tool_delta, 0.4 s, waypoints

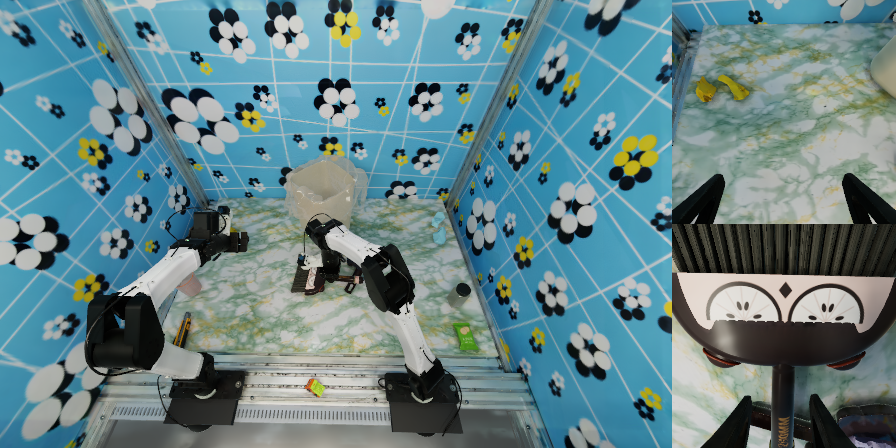R -23 827 458, 2 100 -2, 13 2 99, 45. L -364 713 536, 1 73 69, 100 0 -2, 93. Camera 874, -1 76 65, 100 1 0

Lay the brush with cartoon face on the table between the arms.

R499502523499501500499 L500500500500500500501
